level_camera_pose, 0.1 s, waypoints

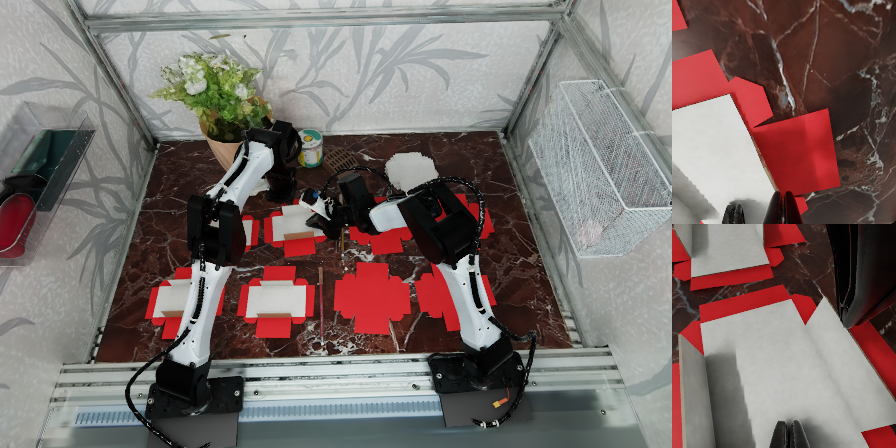R -84 887 573, -81 55 20, 25 2 97, 2. L -143 853 622, 11 99 5, 14 -6 99, 0. Camera 903, -1 84 54, 100 2 0
R479722393419555520525502597002 L464713405511599505514494599000

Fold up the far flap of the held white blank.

R480728391422560517525505597002 L464715405510599503513496599000
